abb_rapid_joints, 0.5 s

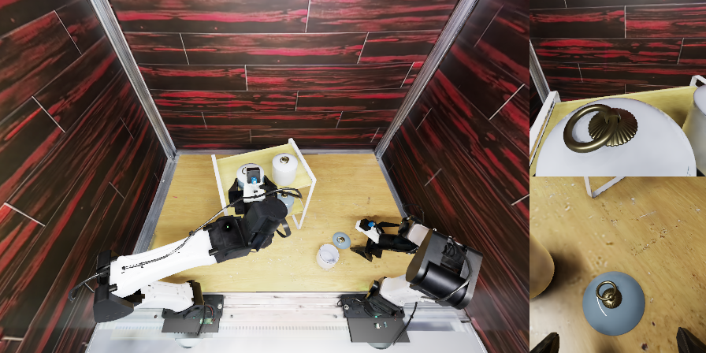R joints -34 83 34 -45 -49 -98, 220 -297 59, 37 65 -66, 87 -49 1, 85. L joints -69 70 69 -21 -76 -20, 258 99 385, 99 13 -11, 13 -99 -4, 75. Camera -114 59 876, 62 0 -78, 0 -100 0
T_ROB_R: MoveAbsJ [-34.1,82.9,33.6,-44.9,-48.8,-98.0], vmax, fine, tool0;
T_ROB_R: g_MoveTo 85.4;
T_ROB_L: MoveAbsJ [-69.3,69.5,68.7,-21.0,-75.6,-20.1], vmax, fine, tool0;
T_ROB_L: g_MoveTo 75.1;

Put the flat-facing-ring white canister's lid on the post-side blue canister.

T_ROB_R: MoveAbsJ [-34.4,83.2,33.2,-45.6,-49.4,-97.8], vmax, fine, tool0;
T_ROB_R: g_MoveTo 86.3;
T_ROB_L: MoveAbsJ [-64.6,71.2,65.9,-15.9,-76.5,-20.1], vmax, fine, tool0;
T_ROB_L: g_MoveTo 57.9;
